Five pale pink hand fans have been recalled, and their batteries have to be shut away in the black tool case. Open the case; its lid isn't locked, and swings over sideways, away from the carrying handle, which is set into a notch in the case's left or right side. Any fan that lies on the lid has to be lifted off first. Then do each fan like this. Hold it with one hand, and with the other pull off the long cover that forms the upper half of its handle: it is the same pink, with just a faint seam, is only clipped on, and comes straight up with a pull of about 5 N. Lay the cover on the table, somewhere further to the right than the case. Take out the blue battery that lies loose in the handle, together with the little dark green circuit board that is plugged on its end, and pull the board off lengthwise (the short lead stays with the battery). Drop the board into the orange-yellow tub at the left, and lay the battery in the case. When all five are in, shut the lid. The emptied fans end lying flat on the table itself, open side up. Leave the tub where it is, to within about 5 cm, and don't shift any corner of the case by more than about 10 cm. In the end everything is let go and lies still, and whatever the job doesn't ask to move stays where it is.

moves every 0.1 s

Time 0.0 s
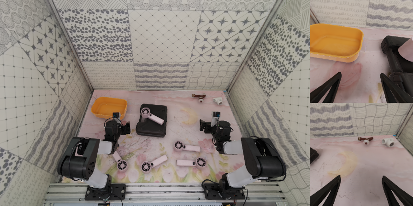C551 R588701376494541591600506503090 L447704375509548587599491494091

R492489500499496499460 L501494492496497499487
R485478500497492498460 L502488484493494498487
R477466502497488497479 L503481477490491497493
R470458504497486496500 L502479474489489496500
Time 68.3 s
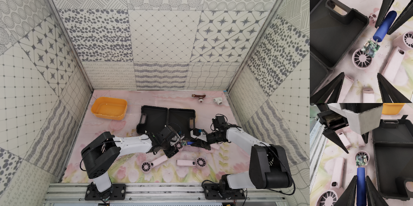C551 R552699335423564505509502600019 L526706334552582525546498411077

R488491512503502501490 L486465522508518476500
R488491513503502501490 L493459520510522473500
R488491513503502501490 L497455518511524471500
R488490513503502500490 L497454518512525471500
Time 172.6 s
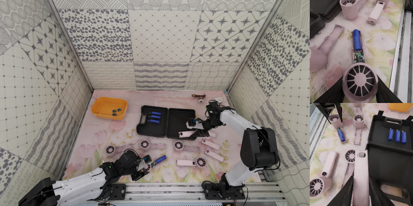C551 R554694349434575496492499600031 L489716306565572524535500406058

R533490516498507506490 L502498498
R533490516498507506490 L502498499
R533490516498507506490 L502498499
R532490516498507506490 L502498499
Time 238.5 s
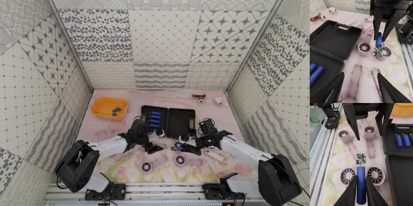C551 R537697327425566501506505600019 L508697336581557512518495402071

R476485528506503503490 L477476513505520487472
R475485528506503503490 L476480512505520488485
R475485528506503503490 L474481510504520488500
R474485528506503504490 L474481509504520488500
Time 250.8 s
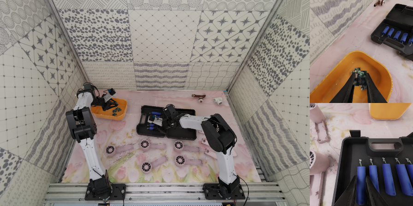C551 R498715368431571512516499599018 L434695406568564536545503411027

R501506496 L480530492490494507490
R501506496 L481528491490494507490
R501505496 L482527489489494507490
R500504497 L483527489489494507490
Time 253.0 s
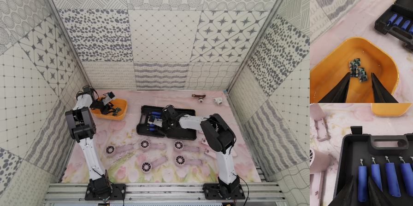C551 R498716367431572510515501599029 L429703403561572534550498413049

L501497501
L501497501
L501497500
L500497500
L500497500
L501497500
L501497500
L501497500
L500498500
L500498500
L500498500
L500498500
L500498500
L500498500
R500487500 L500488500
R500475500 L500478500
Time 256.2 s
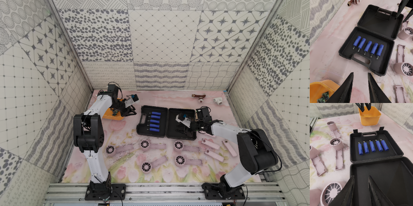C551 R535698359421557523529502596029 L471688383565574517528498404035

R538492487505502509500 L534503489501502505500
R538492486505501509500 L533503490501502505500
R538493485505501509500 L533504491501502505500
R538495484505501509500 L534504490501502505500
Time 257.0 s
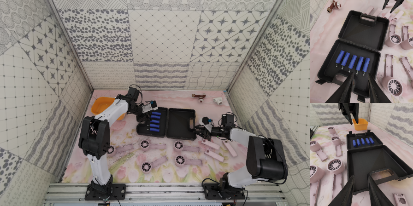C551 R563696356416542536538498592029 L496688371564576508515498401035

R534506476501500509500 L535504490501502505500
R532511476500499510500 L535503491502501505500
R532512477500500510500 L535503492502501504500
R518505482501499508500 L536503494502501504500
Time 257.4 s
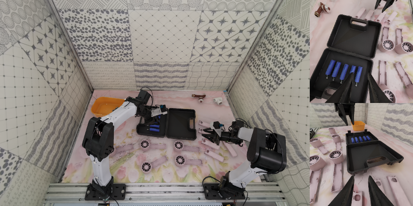C551 R576700353415536539542499591029 L508688364563578503509497400035

R505499484500498506500 L537502495503501504500
R494494487500497505500 L539503496503501504500
R494495490498498504500 L540507497502502504500
R495497491497499504500 L540511497501502505500
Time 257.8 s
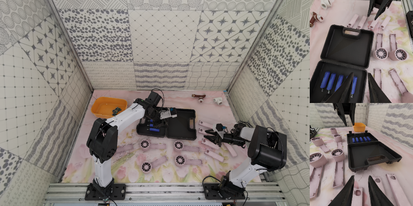C551 R577700351414533539540496592029 L521686358562578501503499400035

R496498492496500504500 L539513496501501505500
R497498494496500504500 L538513494501501506500
R498499495497500503500 L538512493500501506500
R499500497 L539512494501502506500
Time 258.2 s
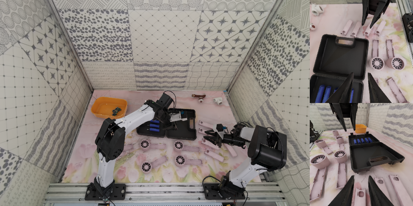C551 R576699349413531537539500592029 L534686353561579498497500400035

L539514493500502506500
L538516491500502506500
L538517490500502507500
L535525491500501507500
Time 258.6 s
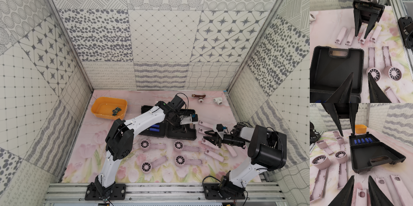C551 R576699349412531537539501592029 L547686348560580494490500400035

L533532493500501507500
L525545497500502507500
L519551502500502507500
L511542506501501505500
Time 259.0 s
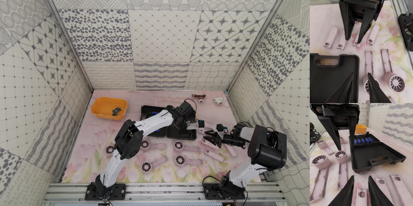C551 R576699349412531537539501592029 L554695344556582489486496401035

L511537508503500503500
L512532508504500501500
L511535507504500501500
L509539505503501503500
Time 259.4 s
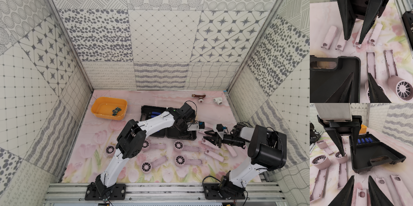C551 R576699349412531537539501592029 L556699345557582489486497401035

L507539504502500504500
L507535504503500503500
L506532504503500503500
L506531504503500503500
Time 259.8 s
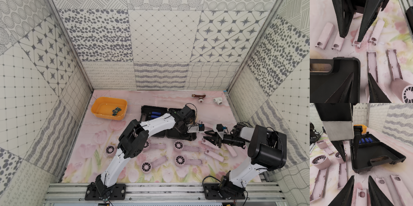C551 R576699349412531537539501592029 L557704345556582489486497401035

L506531504503500503500
L505532504503500504500
L504532503502500504500
L503529503502500504500
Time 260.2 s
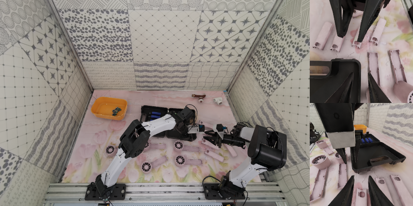C551 R576699349412531537539501592029 L558706345557582489485497401035

L502526503502499504500
L502524503502499504500
L502523503502499504500
L502523503502500504500
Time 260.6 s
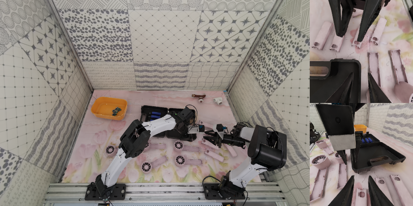C551 R576699349412531537539501592029 L558707345556582489485497401035

L502523503502499504500
L501520503502500503465
L501511503502500502465
L501502503502500500487
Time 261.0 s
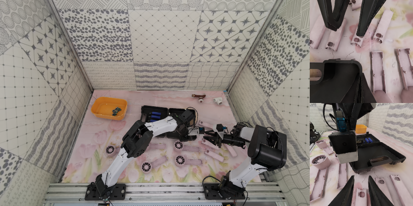C551 R576699349412531537539501592029 L558712346554584491485499401005

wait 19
L499495499499500500506
L499490499
L498481499499500496500
L497472499498500492500
L495463498497500486500
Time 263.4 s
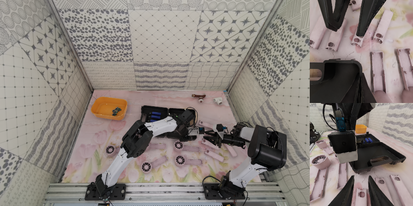C551 R576699349412531537539501592029 L558712346555583491485499401005

L493454498496501481500
L493446500496500477500
L493441503495499474500
L493440505495498473500
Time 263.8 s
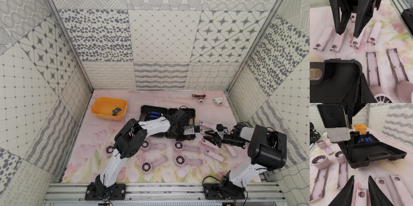C551 R576699349412531537539501592029 L555706344568572487482499402005

L492440506495497472500
L492443507495497473500
L492447508495497473500
R487501505 L496457508495496476500
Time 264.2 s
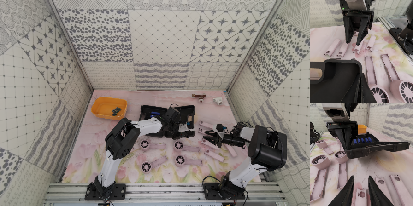C551 R576699349413531537539501592029 L552697344583554484482500402005

R476502510 L500465507495496477500
R477501508 L502472507496496483500
R479498512 L503474506497497488500
R483497516502503499500 L503475506497497493500
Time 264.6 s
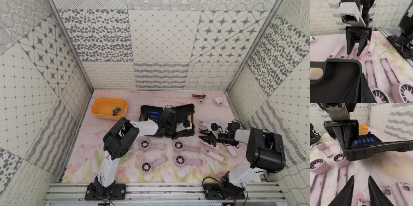C551 R568701351412531535538503592029 L552695345589543484482500402005

R481498514502503499500 L502476505498497494500
R484497513502502499500 L502477505498497495500
R490493513503503498500 L502477505498497495500
R492491511503503498500 L501478504498498496500
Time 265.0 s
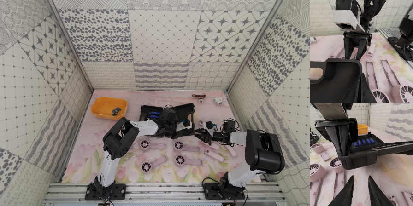C551 R563701353412532535539504592029 L552694346590541485484499401005

R492490508503502498500 L501480503499498496500
R492490506503502499500 L500482502499499497500
R493491505503502499500 L500485501
R492491504503501499500 L500488500
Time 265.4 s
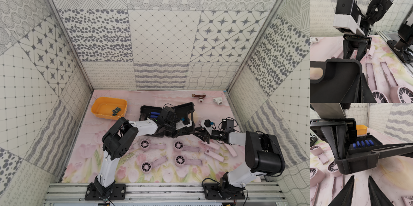C551 R560699355412532536539504592029 L552692346591539485485496401005

R493492503503501499500 L501491500
R495493502503501499500 L501494501503500500500
R498494502503501499500 L502496501504500499500
R499495501503501499500 L502496501504500499500
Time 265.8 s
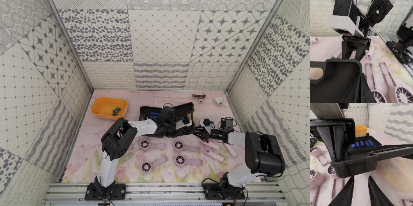C551 R559699356412532536540505592029 L552691346591539484485495401005

R499496500504500499500 L502497502504500499500
R499495500504500498500 L502497503504500499500
R499496500503500499500 L502497503504500499500
R499497500 L502497503504500499500
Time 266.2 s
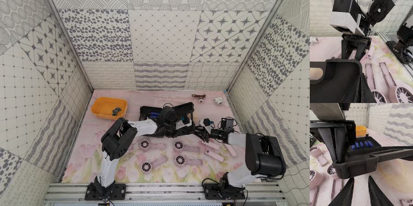C551 R559697356413531538540502592029 L551690346591539485485495401005

L501497503503500499500
L501497503
L501497503
L502497502
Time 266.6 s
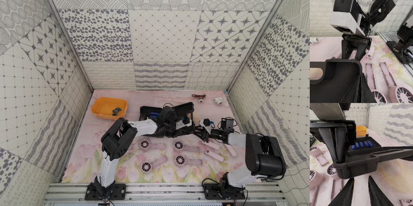C551 R559697356413531538540501592029 L552690346591539485485496401005

L502497502
L501497502
L501497502
L501497501
L502498500
L501498500
L501498500
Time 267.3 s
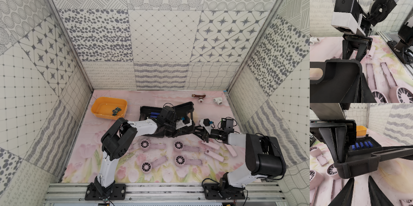C551 R559697356413531538540502592029 L552690346591540486486497401005

L501498500501501499517
L501498500501501499517
L500501499500501500511
L496517494495500504500
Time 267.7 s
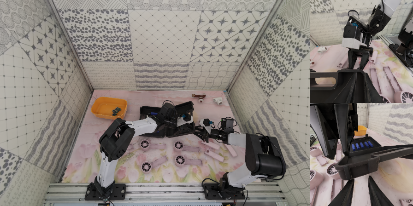C551 R559697356413532538540501592029 L553682348593534489486507401021

L495530492491500507500
L494531492491500507500
R495499497500501500500 L481522493491501507500
R491498494 L469512493492502506500
